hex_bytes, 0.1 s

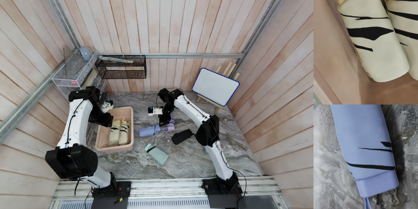R 24 685 415, -38 91 -15, -3 15 99, 64. L -300 586 336, -1 100 6, 96 3 -29, 65. Camera 800, 0 77 63, 100 0 0

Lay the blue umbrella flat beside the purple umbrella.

8227FD8027FC81F7983B48008008008008008003D5
